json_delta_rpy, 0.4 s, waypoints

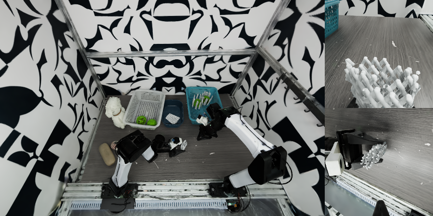R 232 -147 182, -10 48 -87, 10 -87 -49, 0. L 233 -68 50, 12 -96 -24, -99 -13 3, 42. Camera -127 63 907, 63 0 -78, -1 -100 0

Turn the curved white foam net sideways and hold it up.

{"right": {"position": {"x": 8.1, "y": 18.3, "z": 10.8}, "rotation": {"roll": -0.1, "pitch": -1.4, "yaw": -0.1}}, "left": {"position": {"x": -1.6, "y": 3.9, "z": 5.0}, "rotation": {"roll": -2.3, "pitch": -1.6, "yaw": 0.0}}}
